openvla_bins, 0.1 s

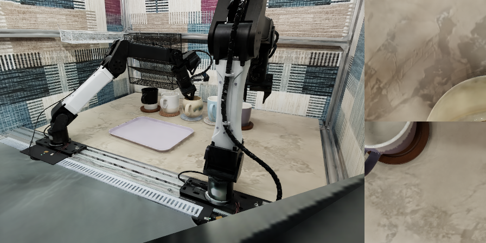R 262 -82 808, 15 71 68, 93 13 -34, 60. L 43 -117 1106, 30 65 70, 33 62 -71, 9. Camera 395, 0 -93 -38

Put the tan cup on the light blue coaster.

128 128 128 128 128 128 165 128 128 128 128 128 128 0
